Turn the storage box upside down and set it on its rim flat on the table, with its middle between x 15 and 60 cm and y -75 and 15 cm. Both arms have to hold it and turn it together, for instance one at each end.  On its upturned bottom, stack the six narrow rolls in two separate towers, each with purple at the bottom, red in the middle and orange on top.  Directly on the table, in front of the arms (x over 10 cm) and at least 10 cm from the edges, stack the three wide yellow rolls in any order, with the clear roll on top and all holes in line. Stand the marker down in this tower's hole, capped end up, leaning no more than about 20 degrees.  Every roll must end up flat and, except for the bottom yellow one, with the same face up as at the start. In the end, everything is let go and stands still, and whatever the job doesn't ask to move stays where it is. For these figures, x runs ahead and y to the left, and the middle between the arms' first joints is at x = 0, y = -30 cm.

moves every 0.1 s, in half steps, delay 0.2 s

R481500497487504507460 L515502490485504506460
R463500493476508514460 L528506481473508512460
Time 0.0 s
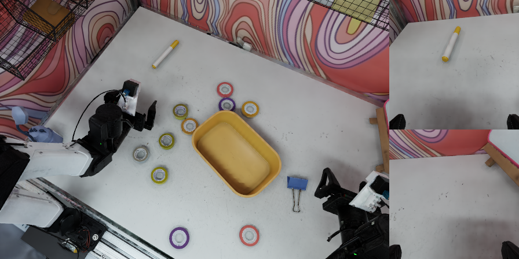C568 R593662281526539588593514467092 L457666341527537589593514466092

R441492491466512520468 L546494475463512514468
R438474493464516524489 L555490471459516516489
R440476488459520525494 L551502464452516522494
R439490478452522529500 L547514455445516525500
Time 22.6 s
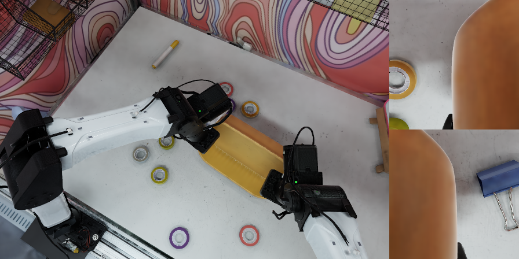C568 R550666275507597525589505455003 L503667307525596513573491433003

R510486535548502469500 L515476526551494464500
R510482535550504470500 L517474527551492464500
R511474538553504470500 L518464530552492462500
R510462540556504469500 L520452531554492459500
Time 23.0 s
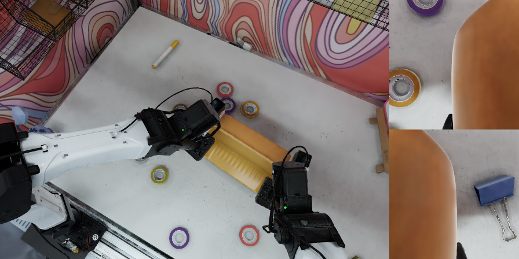C568 R550667275519588543590502456003 L503667308537588531572493431003

R508454543558504468500 L519444533555492457500
R508450543560504469500 L520440531556492455500
R507448542560504469500 L520436529556492455500
R505444541563504468500 L518434526557492454500
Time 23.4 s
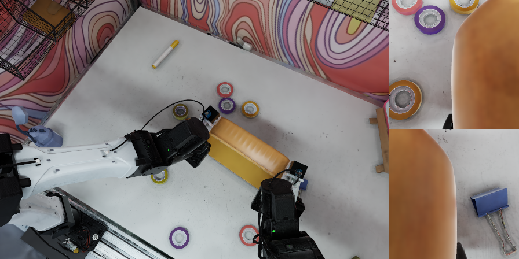C568 R550667275530575559590499456003 L504668308548574547572497430003

R501440539565504469500 L514430524556492451500
R499438536566504470500 L511430522557492449500
R495440534567504473500 L508432518555492450500
R496452525563504475500 L506446510551492453500
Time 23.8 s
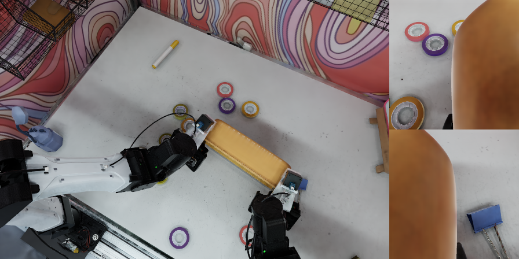C568 R551666276540554573589495455003 L505667310558554561572501430003

R495460518560502478500 L499454506549492456500
R493474508550502479500 L491468504542492461500
R493488501542502482500 L484480500536492467500
R492492498532502488500 L480482498528492474500
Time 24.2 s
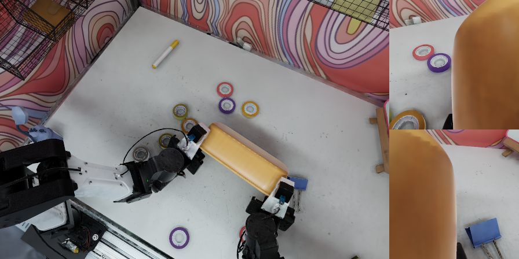C568 R552667277547533582588491454003 L505668310564533569572505431003

R492496493525502491500 L481484494522494480500
R490494493519502494500 L481482494517494486500
R490502490513502498500 L481492489512494491500
R491504491509500500500 L481492492508494493500
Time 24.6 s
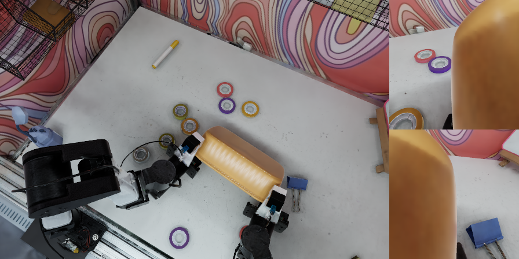C568 R551670276548521585588489453003 L504671309566521572573506432003

R493508492506500501500 L482496495506494497500
R493508496 L483496498504494497500
R493506496 L485496499504494497500
R495506497 L482496499504494497521
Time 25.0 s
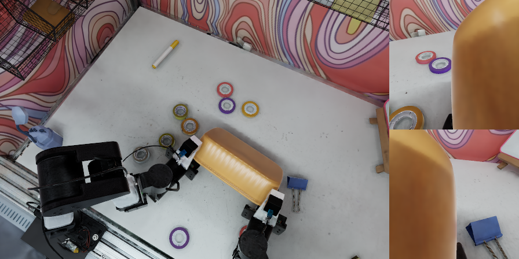C568 R550670275549518585587489453003 L504672308566518573573507432003

R495506497 L481498501503492499521
R494506499 L475492491503494499523
R494506499 L472484480503494499511
R496504498 L471468466502498496506
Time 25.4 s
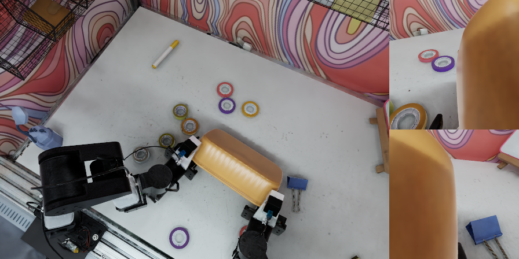C568 R550671274549518586587489453003 L502673308564518574574508434025

L475446459503500490500
R506512494496504500521 L480452469502500492500
R510522490489506499521 L481478481499498497500
R503518477487508500523 L482502488494496503500
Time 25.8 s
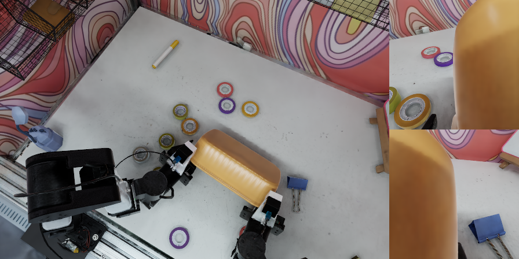C568 R549671274548517586588490453003 L499671305564519574574509434033

R494514465481508501511 L482508488490496506500
R480506453483504502506 L482508483485496506500
R475496450485504506500 L480514478485496508500
R479522447480504503500 L474526472481496510500
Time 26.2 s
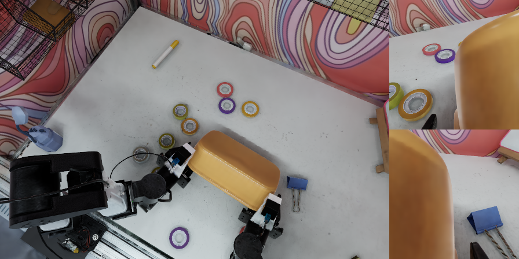C568 R548672272549520585587491452033 L498671303563522574574510434033

R483544448474506502500 L470538468479496514500
R494562449469508499500 L465542465480494516500
R498564449467508498500 L463542464480494516500
R502556451467508498500 L462538466479494518500
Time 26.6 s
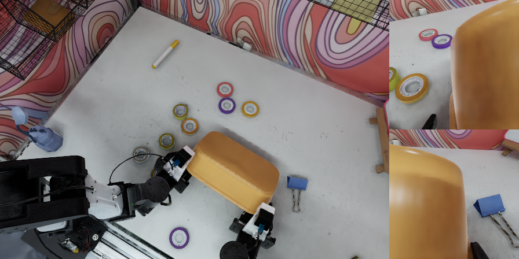C568 R541671267546525585588495454033 L496674299561532572574509434033

R501548453467506498500 L460534469481494519500
R499528461470506502500 L465518472480494516500
R496514470473506504500 L473506474482494513500
R494498481478504506500 L485490481485494508500
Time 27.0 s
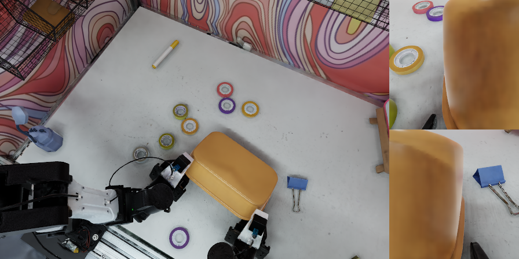C568 R539679260546538580588491454033 L491680294556547568574510433033

R493494487481502506500 L500480484487496502500
R500502488483502502500 L500484488491496500500
R502506488483500498500 L500490491495498497500
R504510489485500494500 L498496492
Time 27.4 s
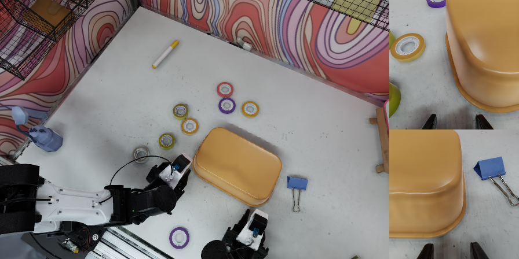C568 R537677259545545577588494452033 L490679291551554566575509434033

R503506490489500494500 L501492494
R500500496491498495500 L504490493
R502498496493498496500 L504490493498502495500
R502498496493498496500 L504490493
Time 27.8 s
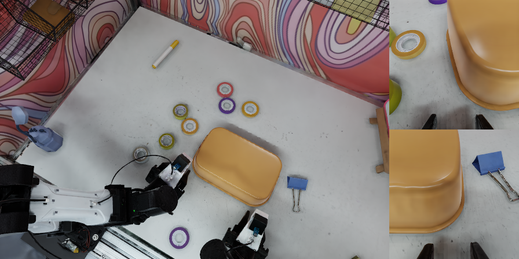C568 R537679257545547575587493452033 L489680291550556566575509435033

R504500497496500495500 L502490496
R504502497 L499496497
R504502497
R504502497 L496504498
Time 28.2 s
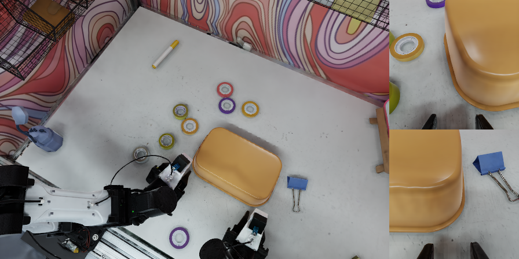C568 R537678257545548575588491453033 L490678290552555565575507434033

L496504498
L496504500
hold
hold
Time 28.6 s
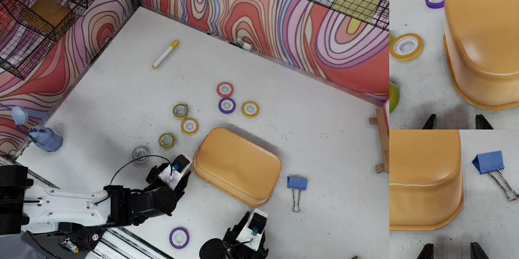C568 R537678257546549574588490453033 L490678290552555565575507434033

hold
hold
R501488485486500501506 L486490492492500511506
R503478470470500504506 L470482484482500524506
R491440475472500514500 L475448479475500525500
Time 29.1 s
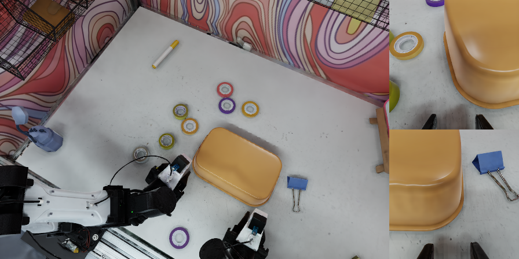C568 R537678257546549574588490453033 L489679290552556565575507434033

R484420480476500523500 L484424480473498524500
R492454477478500515500 L482436483478502524534
R502494471477500508500 L476456485484504525534
R510526469478500499500 L485468503484506525518
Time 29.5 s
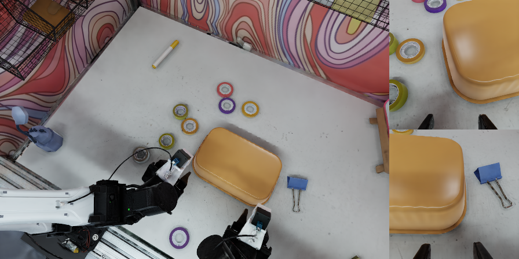C568 R534665258541556572589495454039 L490666287551563559574503433046

R508524477484500500500 L505458525483504523500
R503514486489500503500 L535452565478498520500
R500510491494500503500 L554466589474496522500
R498508495 L563492607472496526500
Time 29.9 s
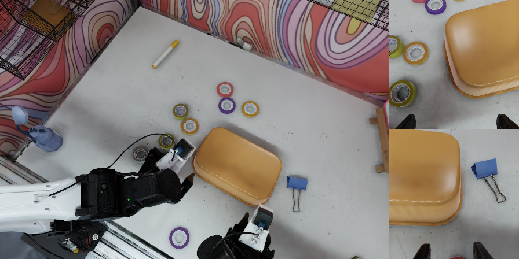C568 R535665255541561568589491455039 L490657289546571553573503432072

L563506610473496524500
L569506608472498521500
L571502607474498518500
L570504606472500519500
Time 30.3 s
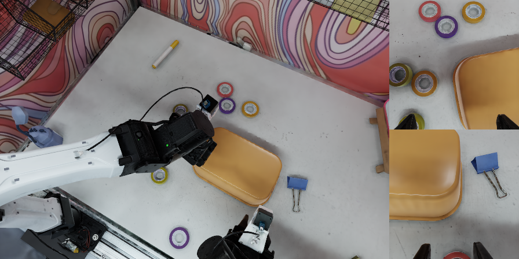C568 R534666254540563566589491455039 L502652308536580547578501437072

L563512602470500522500
L555532596465500527500
L546554587460498531500
L535590569469500524500
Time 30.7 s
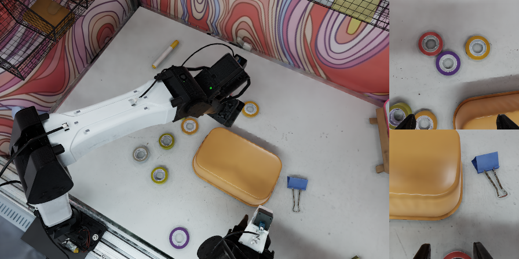C568 R534666254540563566589491455039 L517649329532586540580498440072

L524620552477502517500
L483638507477502522500
L475628491481502519500
L477584488488502514500
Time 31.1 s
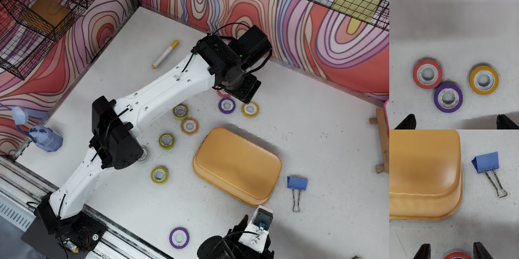C568 R534666254540563566589491455039 L527659343525592531582497442072

L495528502
L510488515506502494500
L508486514506502494500
L505486512503502495500
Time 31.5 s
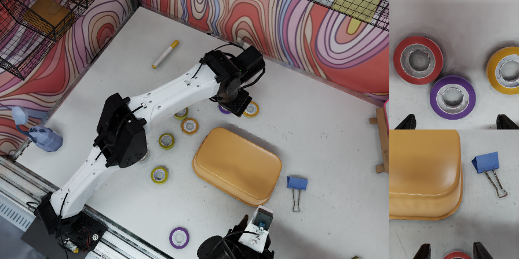C568 R534666254540563566589491455039 L523674340516596523581500442072

L502488508
L501488507
L501488507
L499488506
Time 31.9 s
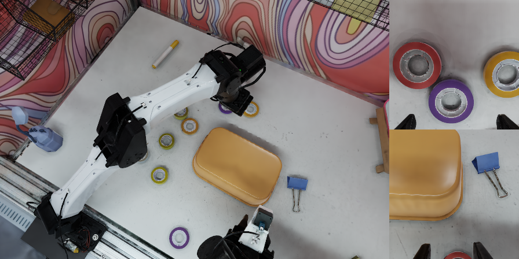C568 R534666254540563567589492455039 L524674341518595524581499441072

L500490504
L500494500
L500494500
L501494498
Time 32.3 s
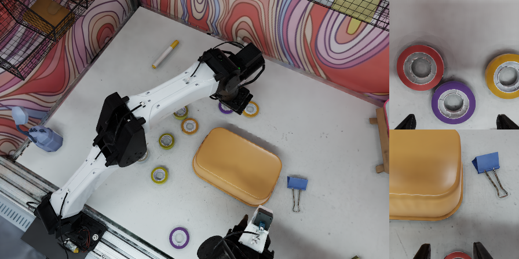C568 R534666254540563567589492455039 L523673342519595524581499441072

L501494498
L501494498
L500496500
L501496498
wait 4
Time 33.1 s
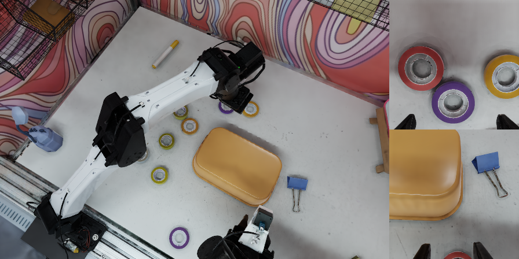C568 R534666254540563567589492455039 L524673342519595524581499441072

R484500496491488500540 L498516499
R466500491482476499540 L497532501
R449498488474466497524 L494546499
R434494487469458499500 L491558500498500504500
R426490489468454501500 L495552502
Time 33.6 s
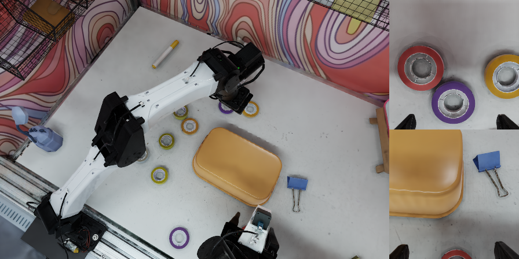C568 R534667253539564566590490457079 L524673342519595525581499441072

R426494485465452501500 L498542504
R426500480462450500500 L497540505
R426502478462450500500 L498536504
R426506478461448497500 L499528506499500502500
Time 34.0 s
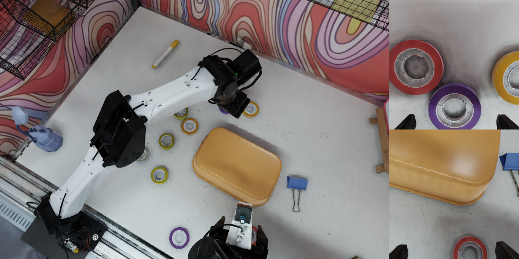C568 R525665252526573564596484479081 L522679341518596523581499441072

R427506476461448497500 L497530505
R425506475461448497500 L496534503
R426502473460448499500 L495536502
R426502473460448499500 L495538502498500504460
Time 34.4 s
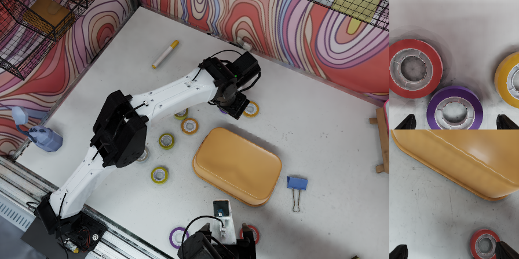C568 R516664251514582556598481503081 L523680341518595524581499441072

R428502470460448499500 L493540501497500505460
R427504467460448499500 L489540499496500507471
R428502465460448499500 L489540499496500507491
R428502465460448499500 L487538495496500507515
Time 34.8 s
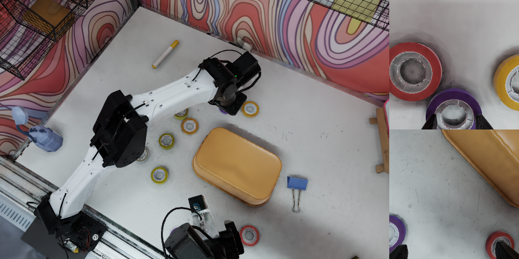C568 R506664250504589545595482527081 L523680342519595524581499441031

R431500464460448499500 L485534494495500509519
R432502461459446500500 L481526492493500510511
R433504459459446500500 L481514489493500510500
R434514471464452503500 L481492489493500510500
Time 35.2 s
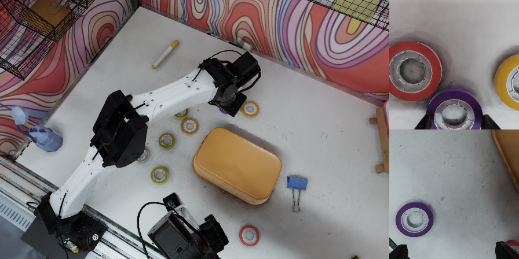C568 R497663248498595531586486549081 L523681342519595524581499441044

R433522482472460505500 L481474492493500510500
R456548476476472503500 L490446493497500505500
R477566467478482499500 L494434490499500502500
R485552469484488500500 L487436457497504505500
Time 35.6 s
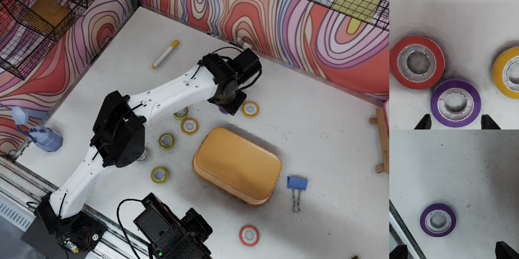C568 R489665248494598520575492565081 L522677341517596523581499441044

R488536475486492501500 L484430425497508505500
R484516482491494504500 L478428395496510507500
R483508486491494504500 L479436370495514509500
R485508485491494504500 L481452364495514509500
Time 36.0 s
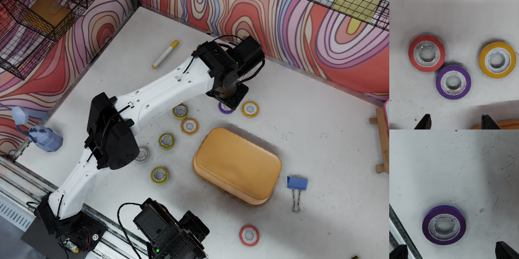C568 R488672246495599514572494569081 L521662337519595524580499440044

R486510483489494503500 L475470370493514512500
R490508485492496502500 L479476384497512510500
R492504489495496502500 L488472396499510506500
R496500495 L495492417501508503500
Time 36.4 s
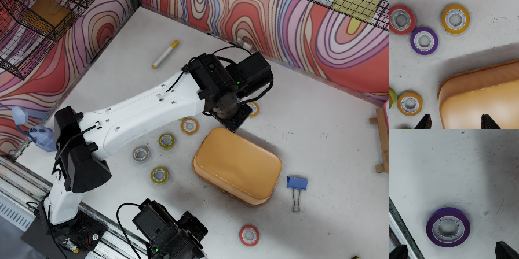C568 R487673245494599512571496571081 L519649315522595520573498432044

R498498499 L499514438502506501500
L488560464500502509500
L483588482500498513500
L489576494500496512500
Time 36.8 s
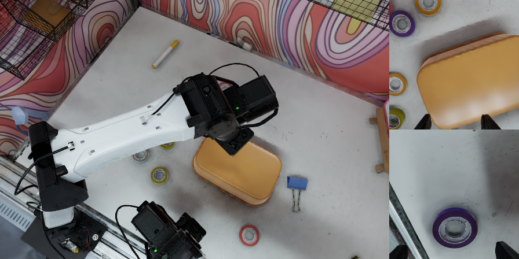C568 R486673244493599510570498572081 L518644301525595518568497427044

L498548499502496505500
L508520502
L506518501
L500520500
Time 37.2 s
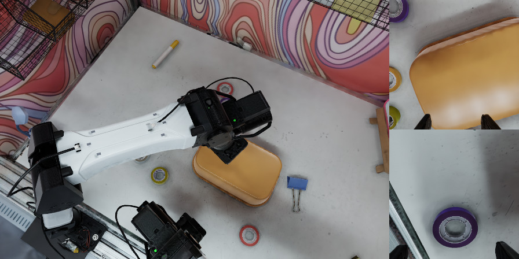C568 R487673244493599509570498572081 L516652299520597517568499427044

L498520499
L498518499
L500512500
L499510502
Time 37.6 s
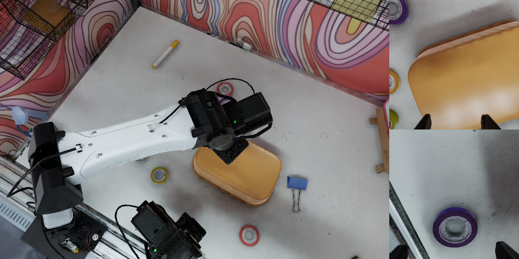C568 R486673244493599510570498572081 L517653299521596518569499427044

L499508502
L498508499
L500506500
L500506500
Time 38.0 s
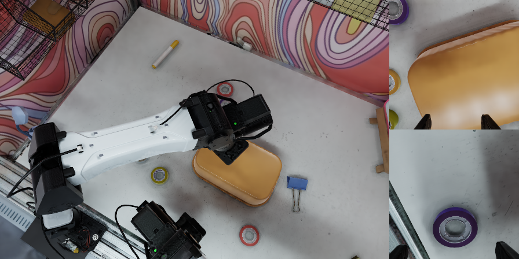C568 R486673244493599510570498572081 L517653299520596519569499428044

L500506500
L500506500
L500506500
L500506500
L500506500
L500506500
L500504500
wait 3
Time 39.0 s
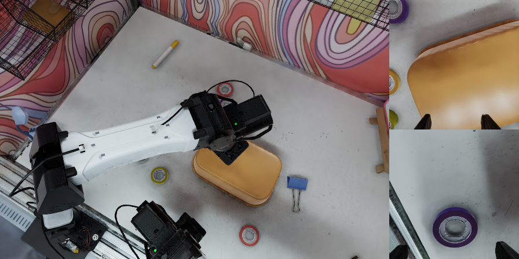C568 R486673244493599510570498572081 L517654299520596518569500428044

hold
R496514507504500505500 L501502519500500500538
R493528512510500510500 L505506537500498500538
R497540510510500510500 L508512573500494500520
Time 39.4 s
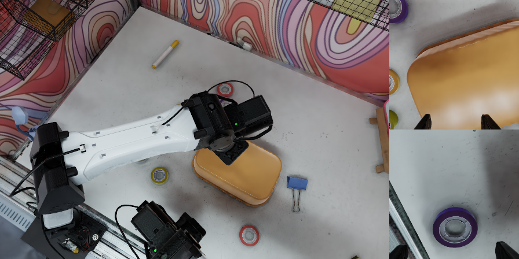C568 R486673244493599510570498572081 L517654299520596518569500428044

R505546503507500508500 L507518604501488498500
R504534502507500508500 L505522625500486500500
R503528504507500508500 L502524626497486501500
R503520504506500506500 L514520628500486496500
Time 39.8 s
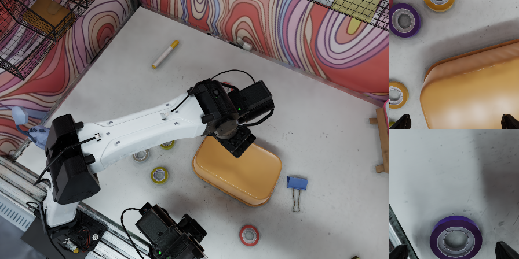C568 R487678244491599512569498572081 L519657310518596520573501431081

R502512505506500506500 L519518629501486494500
R500510504504500505500 L526526616506490489500
R504510502 L528534604507492488500
R507512499 L507560554499496497500
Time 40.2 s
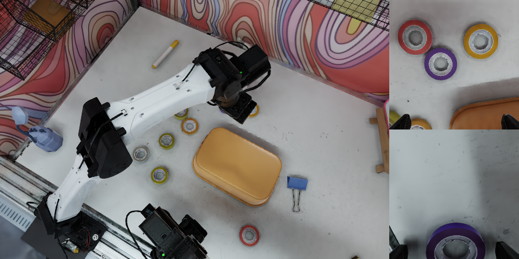C568 R487681244489598514569498572081 L522661333519595525579500439081

R508512498 L497574521495500502500
R508512498 L491556500494502503500
R507508499 L498528499
R505508498 L509494509502502492500
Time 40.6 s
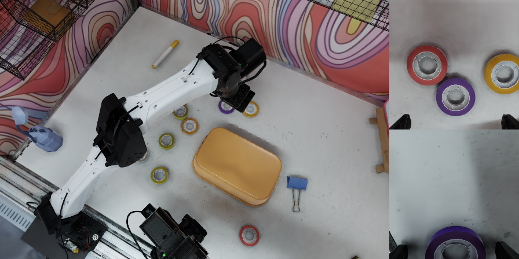C568 R486682244488598515569498572081 L523669342518595526582500442081

R506508497 L510488510505502491500
R508508498 L507488508504502493500
R506508497 L503488506501502494500
R505506496 L505482507501502494500
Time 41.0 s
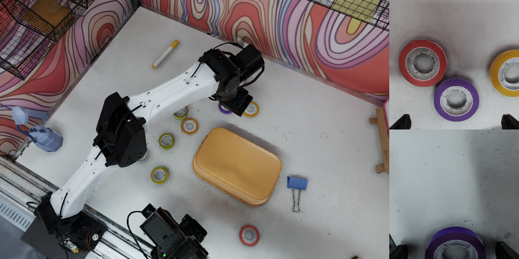C568 R486682244488598515569498572081 L522674341516596524582501442081

R506506497 L503480506503500495500
R506506497 L502480505
R506506497 L503482504
R506506497 L501484503
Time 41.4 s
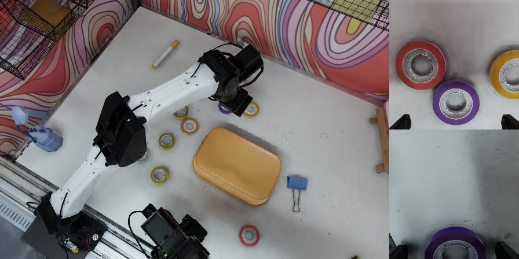C568 R486682244487598515569498572081 L522675342517596523581500441081

R506506497 L499488502
R506506497 L498496499
R506506497 L498500499
R506506497
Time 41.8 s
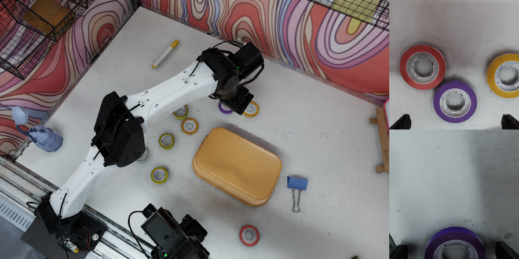C568 R486682244487598515569498572081 L523673342519595525581499441081

R506506497
R506506497
R506506497
R506506497
R506506497
R506506497
R506506497
R506506497
R506506497498500499460 L500518500
R506506497498500499460 L502534501501500498500
R507502495499502497461 L500544500500500500500
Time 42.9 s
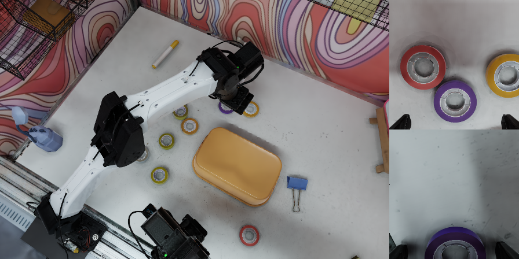C568 R486682244486598515569498572072 L523673342519595525581499441081

R507502495498502499473 L501542503
R509502491497500496493 L510524507503500495500
R513502489496500495493 L510518507502500496500
R514492487494500494493 L510508510
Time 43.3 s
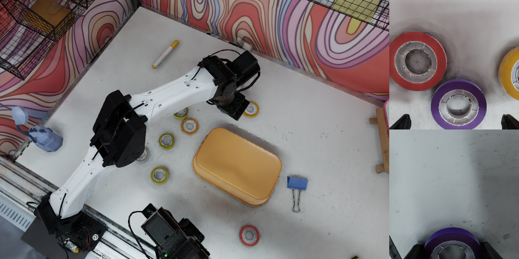C568 R486682244486598516569498572052 L521681341516596522581500441081

R518480484492500493490 L509510509
R518460483493498492490 L507512508
R516440484494498494490 L506516506
R519416499496494498490 L504520505
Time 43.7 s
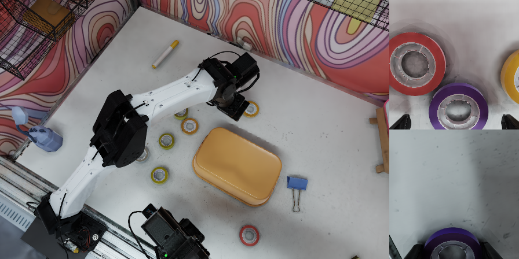C568 R487682244488598515569498572052 L521681341517596523581500441081

R518396517501490503490 L503522504
R546396545503492504490 L503522504
R575406559501492503490 L503522504
R598416567497494501490 L501524503
